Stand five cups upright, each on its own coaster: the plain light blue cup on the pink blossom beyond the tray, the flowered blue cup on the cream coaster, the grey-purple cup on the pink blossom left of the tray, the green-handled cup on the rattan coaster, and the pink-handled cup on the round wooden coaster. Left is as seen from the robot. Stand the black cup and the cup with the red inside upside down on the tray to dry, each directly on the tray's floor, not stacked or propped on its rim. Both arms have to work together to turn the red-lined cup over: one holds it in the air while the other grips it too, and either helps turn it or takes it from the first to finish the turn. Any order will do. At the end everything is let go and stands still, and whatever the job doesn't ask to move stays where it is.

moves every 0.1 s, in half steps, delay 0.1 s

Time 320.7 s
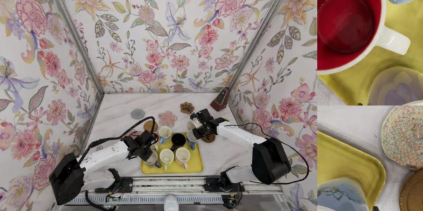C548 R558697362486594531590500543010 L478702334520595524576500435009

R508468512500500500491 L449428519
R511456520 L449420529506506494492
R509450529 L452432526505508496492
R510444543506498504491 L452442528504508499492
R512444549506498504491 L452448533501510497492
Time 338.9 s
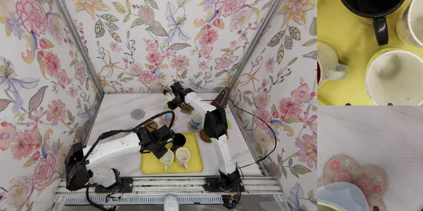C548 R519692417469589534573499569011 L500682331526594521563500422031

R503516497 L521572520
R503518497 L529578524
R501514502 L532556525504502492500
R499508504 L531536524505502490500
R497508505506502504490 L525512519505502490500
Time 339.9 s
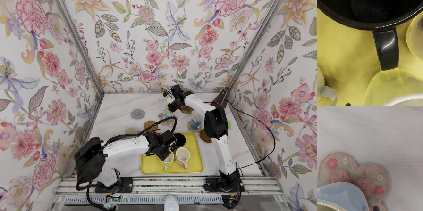C548 R519697416469589534573499569011 L505697334526594521563500422031

R498506501500500500521 L501500504500502500487
R500506500500500500521 L501500502500502500487
R500506500498500501517 L502500499498502501493
R504510494
R506514492495502497500
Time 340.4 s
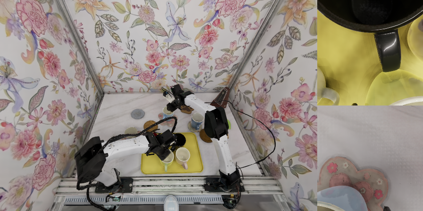C548 R518696417468588536572499569030 L505698334526594521562500422019

R506514492494502496500
R509500489495502497500 L501496502499500498482
R511482490 L501496502500500500482
R517454482 L499484498500500500492
R522428476 L499472496501500497492
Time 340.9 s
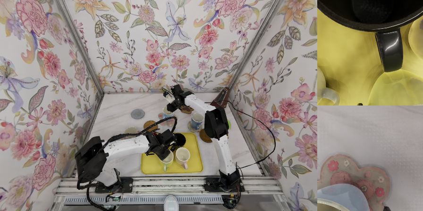C548 R519696416468588534573500569030 L504698334525595520562500422009

R519432481 L499472496501500497492
R525434467499500496500 L496446495
R529446448496500495500 L496418493
R528470451494498494500 L499418496504500494492
R529482442493498492500 L499404503506498492492
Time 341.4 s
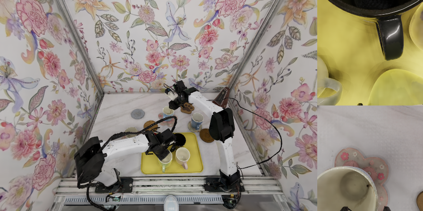C548 R522683410468588535573500569030 L503694333522596519562501422009

R526492439492498490500 L490402508504498492492
R528500432490498489500 L484400508
R528496432492500490500 L474398523503500495492
R523496429494500489500 L468400531503502495492
R522500425492500490500 L462404538
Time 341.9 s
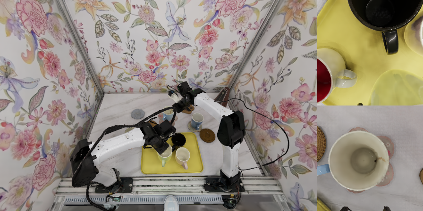C548 R527678398469590532573501569030 L501680337523595520564501423009

R517504448495500491500 L472430524
R517510450495500491500 L473442528501506497492
R520514445495500491500 L470452537501506497492
R520518432492500490500 L464448556501506496492
R514510451496500493500 L478456547503504495492
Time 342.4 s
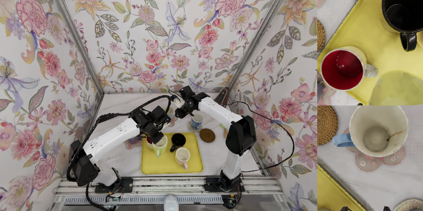C548 R530678386471591529572501570030 L493669346523595521565501424009

R512506454498502494500 L481464546503508495492
R515512449498502492500 L480472549501510496492
R519518435497502490500 L476472562500510494492
R511512456498502492500 L481472552503506495492
R512510458498502492500 L483476552504508494492
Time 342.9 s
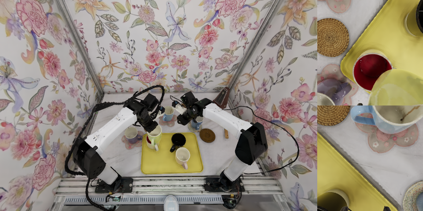C548 R532677374472592527571501570030 L486666359522595521566501425009

R515514455498502492500 L485480551502508493492
R519522435495502491500 L479484566502508493492
R514516451498502492500 L484484554504504492492
R513512456498502492500 L486492553504502494492
R515514451498502492500 L491494556506502492492
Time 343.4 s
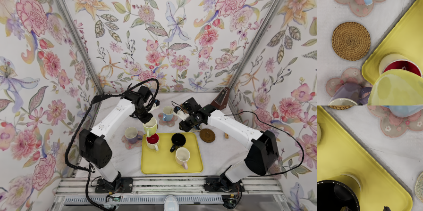C548 R533677363472592526571502571030 L480667371521596520566501425009

R519522437495502491500 L491498575505498490492
R516516453497502490500 L493494561508498491492
R517514455497504490500 L498504564508494491492
R519518449494504489500 L503510562510494491492
R524524431494502487500 L503520575510490491492
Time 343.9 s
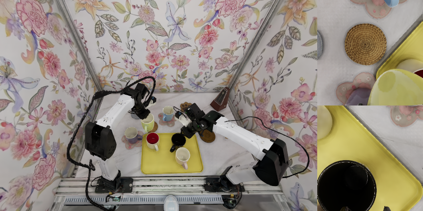C548 R535677353471592527571502571030 L476672381520596519569500427009

R521520449494502489500 L502510565511490490492
R523518448494504489500 L507518561512488492492
R522520453494506487500 L516518554514486491492
R524524444493504485500 L517528551512484492492
R522522451494504487500 L513536546508484493492
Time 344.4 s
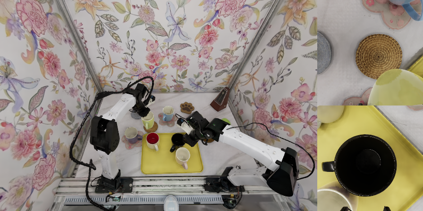C548 R536677342471592526570502571030 L475680391520595522573500431009

R522520470496504487500 L507528534505488496492
R520522477496506487500 L506520525507488496492
R518522479496504487500 L506514519507488496492
R518524477496504487500 L506514517507488496492
R519520481496504487500 L506512517507488496492
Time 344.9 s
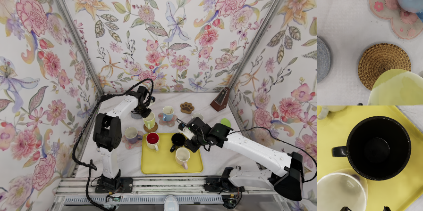C548 R537678335471592525570503571030 L476687395520595523577499436009

R516520484496504487500 L508512516508490498492
R517520486498502486500 L507512515506490498492
R517520486498502486500 L509512514506492498492
R518520486498502488500 L511512513505492496492
R516518491498502488500 L510506511505494496492
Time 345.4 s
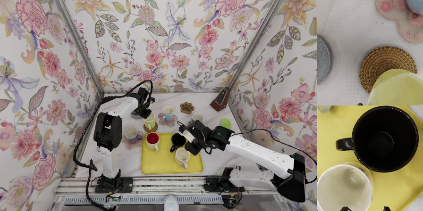C548 R538678332472593524571503571030 L475691396519595524579500439009

R515518495498502488500 L509500510505494496492
R512518498498502486500 L509496508506496498492
R513518500498502486500 L511494507506496498492
R513518500498502486500 L510494505506498498492
R513518500498502486500 L508494506506498498492
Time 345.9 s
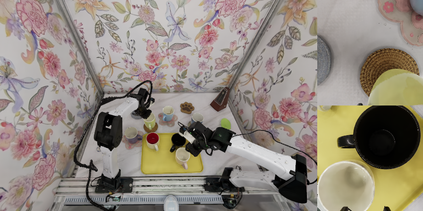C548 R539679331472593525571503570030 L475692397518595525581500441009

R511516501498502488500 L506494504
R506512500498500492500 L506492504
R504506501 L505490503
L504490501
L503492501
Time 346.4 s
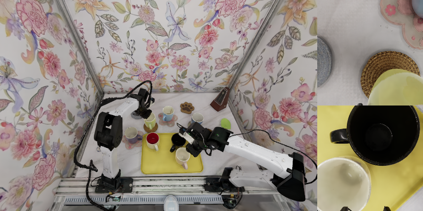C548 R540680331477594524571500570030 L475692397518595526581500442009

L500492500
L500492500
L500492500
L500492500
L500492500
L500492500
L500492500
L500494500
L500494500
L500496500
hold
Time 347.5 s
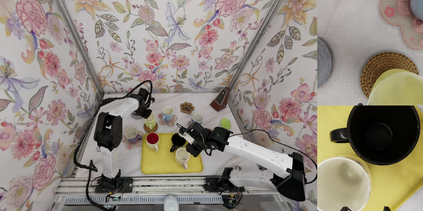C548 R540681331477594524571500570030 L476692397519594527581500442009

hold
hold
R492528507 L499506498
R486554515 L499512496
R478576522 L499518496
R468574530504500505500 L499522496
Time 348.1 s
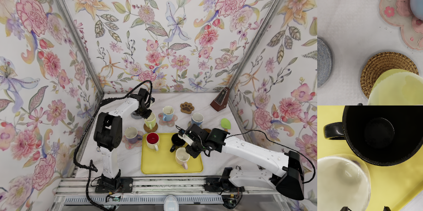C548 R540687330480596521571499571030 L476692397519594527581500442009

R464550533508502510500 L500522500
R464530533508502512500 L501522502
R471508526508502512500 L501522504
R481500519508502510500 L501522504
R488496514505502509500 L501516504
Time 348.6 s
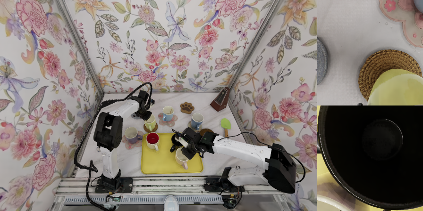C548 R537698333480595522571499571030 L475696396519595526581500442009

R490496509504500507500 L501512504
R492494509504500505500 L501510504
R492492509 L501510502
R494494506501502504487 L500510500497500499524
R496494506501502504487 L500508500497500499524
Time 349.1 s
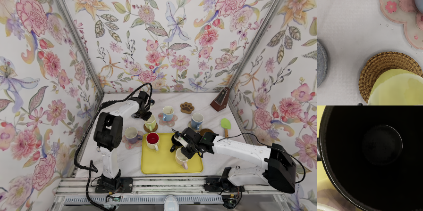C548 R536698334478595523571499571028 L476696397519594528581501442011

R497494503501500502493 L500506500497500499518
R497496503 L499508496
R498496501 L498508494
R498496501 L498508494
R498496501501500502481 L498496492
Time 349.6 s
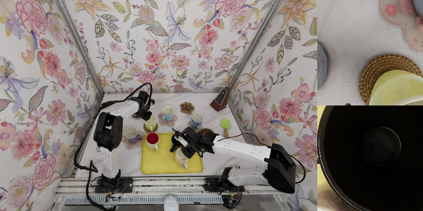C548 R536698335478595524571499570018 L476696397520594528581500442031

R498496501501500502481 L496482489
R502486499501500502493 L491452484
R507476496501500502492 L487422481
R507474496501500502492 L491424484
R517458494 L508430466
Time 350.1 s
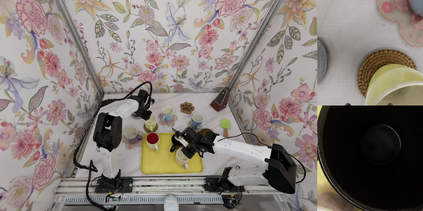C548 R537697334478595523571499570008 L476691396520594527581499442031

R525446494 L525448448
R526444496 L530464444495498504500
R537444498503502503492 L542468436495500504500
R551448502 L541472434495498504500
R563450505498504501492 L540474434496496506500
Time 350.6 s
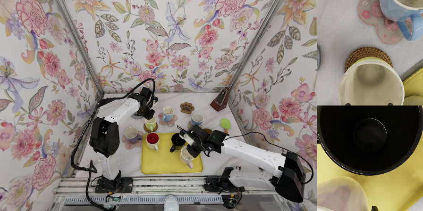C548 R543690334478594525572499569008 L483681388523593528580499439031

R570452513498506501492 L541484432496496506500
R569454519498508501492 L541492432496498508500
R571460523498510501492 L541500432496498508500
R542470513 L520504451496496508500
R538472519501502502492 L521506455496494508500
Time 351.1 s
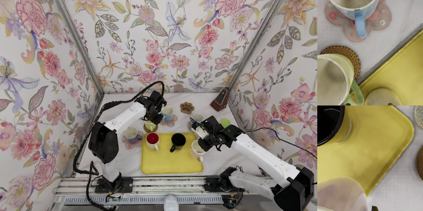C548 R559683339483595527580498559008 L496677376525593526577498436031

R541474529501502504492 L527508453498494507500
R556470543500508506492 L537512446498496507500
R538476534501504504492 L526510456498498507500
R531482536501502504492 L529508459500496506500
R530486541499502504492 L531508460502494506500
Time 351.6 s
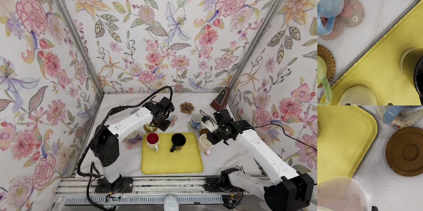C548 R571680346486595529586497552008 L506678366525594524575497434031

R544486557500508506492 L539510453502494506500
R532484546503506503492 L528510463502496506500
R525488551506504504492 L531512467502496506500
R528492558506506506492 L536514467502494506500
R537494574506510506492 L546516462502494506500
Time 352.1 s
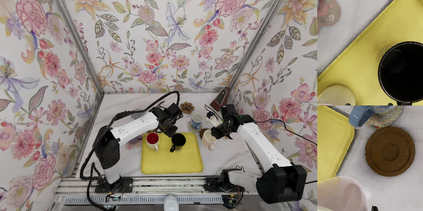C548 R580680353488596527589499545008 L514678357525594523574497433031

R527492563508508504492 L537516473502496506500
R521498563510508505492 L542516476502496506500
R518504561508510506492 L542514480504494505500
R523510564506512504492 L544512479506494504500
R523508564508512504492 L541512476504496507500
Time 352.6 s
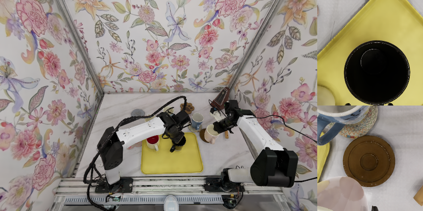C548 R587683363490596527593499537008 L523679348525594522573496432031

R512498551509508503492 L528512489504496507500
R507498540509510503492 L520512498504494507500
R502502533508510504492 L512514498504494507500
R504508530508512504492 L512514498504494507500
R504510526506512504492 L513514500504496507500
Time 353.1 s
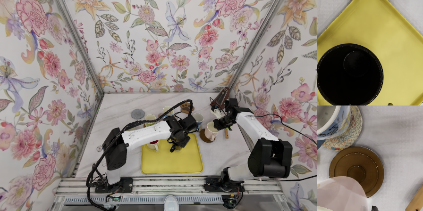C548 R590686370491595529594499533008 L529680343526594522573496431031

R506512523505512503492 L515512499504498507500
R504516518503510503492 L513512500504498507500
R502520514501510502492 L511514501504496507500
R504522511501510502492 L511514501504496507500
R503516510501508502492 L506514504504496507500
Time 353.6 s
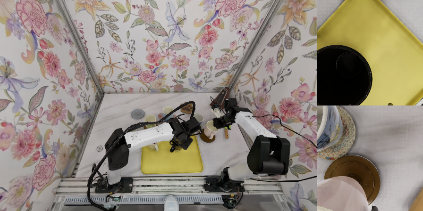C548 R591688373491594532596499529008 L532681341526594522572496431031

R502512508501506502492 L503512510504496507500
R502508506 L499510511504496507500
R501506504 L499510511504496507500
R501506502 L497510511505496509500
R501506502 L497512511505498509500
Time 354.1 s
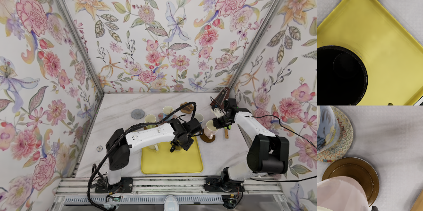C548 R591689374492594532596499528008 L533681340526594522572496431031

R500506500 L496512508504498507500
R500506500 L493508504502498506500
L494504502
L496502499
hold
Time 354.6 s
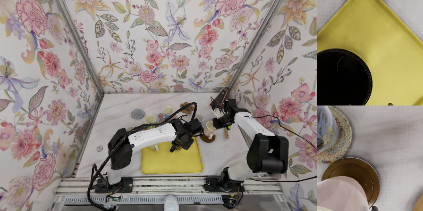C548 R591690374492594532597500526008 L533682342523594524573499432031

hold
hold
hold
R499504498 L509526508
R499510498 L518552515
R499516496 L524576522
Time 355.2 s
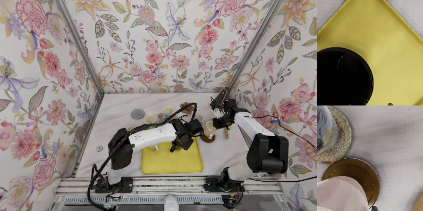C548 R591690374492594532597500526008 L533683342522594524573500432031

R499516498 L525592524
R500516500 L519578519
R501514504 L517554520
R501514504 L514528517502502493500
R501514504 L509514514502502493500
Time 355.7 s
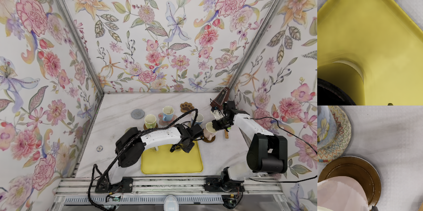C548 R591694373492595531597500526008 L537696344521595523573501432031

R499510503 L501512510
R499504503 L496514508
L494514506
L492514507
R499500503500500500524 L494512506498502501487
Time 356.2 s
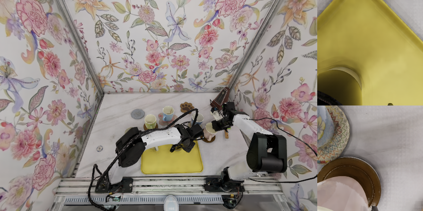C548 R591695373492594532597500526008 L538697345523594524573500432031

R499500503500500500524 L499504503500502500487
R498500501500500500518 L504500499499502498493
L503502497
R499502496 L501502496
R499502496 L501500496
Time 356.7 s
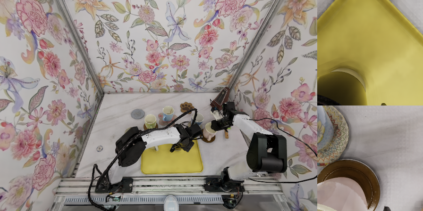C548 R591695374492594533597499525031 L537698346523594524573500431019

R500488494 L501498497500500500481
R501474489 L501498497500500500481
R503446482 L498488501499498496491
R504418480 L496478501500496494491
R505424482 L496478501500496494491
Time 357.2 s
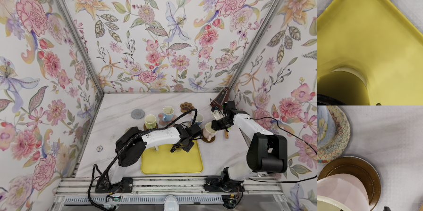C548 R591692373492595532597500525031 L537698346523594524573500431010

R493426479499502511500 L488458508499492485491
R479438475495502523500 L481440513499490477491
R460436475492504534540 L471416520500484466491
R447430480495506542540 L465392528503478457491
R436434479495506544540 L468376536507476451492
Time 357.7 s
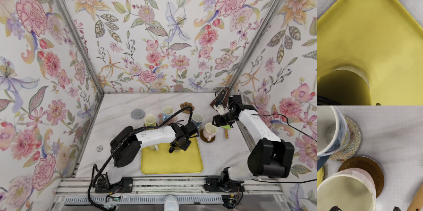C548 R589679373484593533597508523059 L532696346527594522575493435009

R432440478493508544520 L475366540510476446492
R439450480495506537511 L490376539511482450492
R436452483497506537500 L487380538512482452492
R430450485497504537500 L483384537512484452492
R430450487499504536500 L478386537510484455492
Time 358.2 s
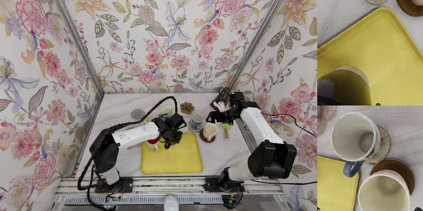C548 R580671371466588533594530517089 L524682351543587526581477446009

R431448489501504535500 L475376538512484452492
R429448490501506535500 L476370542515484449492
R430450491501504535500 L476374537515484451492
R429450494504504537500 L475372538515484451492
R428450498504506537500 L475368538515484449492
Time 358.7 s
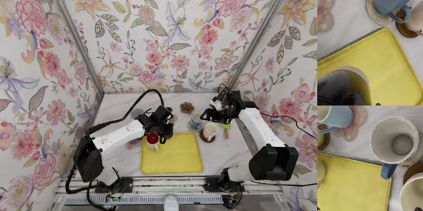C548 R568665370451581532587548512089 L514670357554578532581462456009

R432454497504506537500 L476370537515486449492
R429458496502506537500 L474368536517486448492
R427462496500506540500 L474364536518486446492
R434462497503504535500 L479370532519488449492
R430458498504504539500 L476364531520488447492
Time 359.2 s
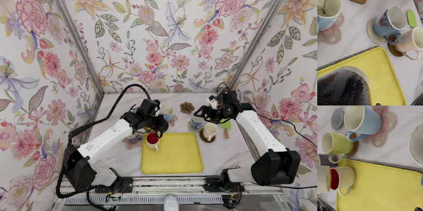C548 R556659370438570535577564508089 L505659363563567539578446468009

R426452499505506541500 L475360532524486444492
R437456502506504536500 L481372525524490450492
R433450501506506538500 L479366526524488446492
R428444505505508542500 L480360528526486443492
R416440500507508548500 L476358529526484437492
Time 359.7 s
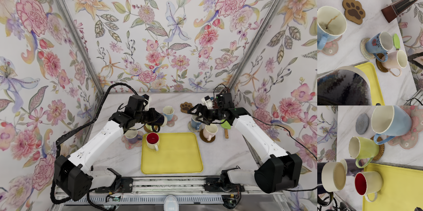C548 R544655369427557537563578503089 L497650367569555547569431478009

R413432503509508552500 L475352527529482436492
R416426507509510554500 L482356521531482433492
R418418508509512554500 L487356517533482432492
R423412508512514555500 L489362512534480432492
R432412512513516553500 L491364511535480434492
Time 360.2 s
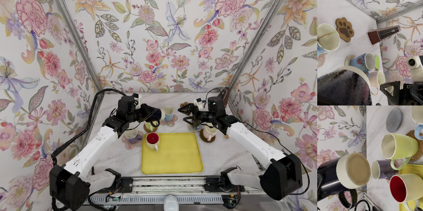C548 R527650367416537538540592498089 L492643372572537559551415490009

R454422515514514542500 L492368509537484446492
R465424516514514537500 L492366509538482450492
R469432514513514534500 L493368504539484453492
R468446511510512530500 L492372501540484455492
R471456509509512527500 L495376497539486458492
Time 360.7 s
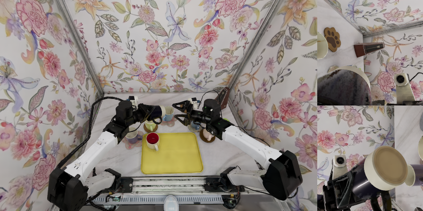C548 R517641367411518543518598497089 L490642374570523568534406496009

R483464514511512520500 L494376496539488464492
R487466513510510518500 L494374494539490466492
R489468510512510517500 L492374494539490466492
R488470508510508518500 L491376492539490466492
R485470505509508516500 L493380492537492467492
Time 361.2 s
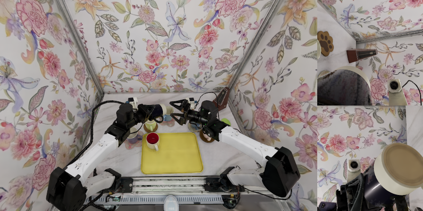C548 R513638368411510545509600496089 L491641375568516572526404497009

R487468506509508516500 L491382490537492467492
R489468506511508515500 L490380489538492469492
R496472506512508511500 L492380488539494472492
R500476506511506509500 L492378488540496474492
R502482506511506507500 L492378488539496477492
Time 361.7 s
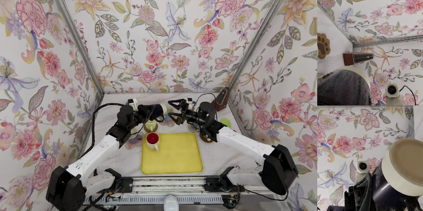C548 R510636368412505547504600496089 L491641376566513574522402498009

R502482506510506505500 L492380488539496477492
R502484506510506505500 L494388487535498478492
R501486504508504504500 L497404490532500481492
R501490502507502502500 L499426496525500486492
R500496500 L500442500520500489492
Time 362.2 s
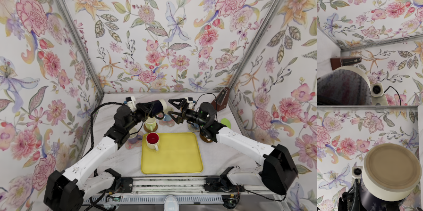C548 R511634369413501549501600499089 L490632374565502576516402489009

L500456500515500493492
L500466500511500494492
L500482500508500498492
hold
L501506502
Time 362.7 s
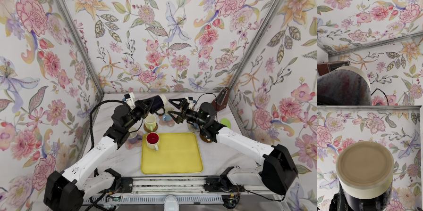C548 R511634369413500549501600501089 L490625374565492576511403481009

L501510502
L501510502
L501510502
L501510502
L501510502
L501510502
L501510502
L501510502
R496496495501500496500 L501510502
R495494491503500491500 L501508502
R498492492503500491500 L511508494496504501492
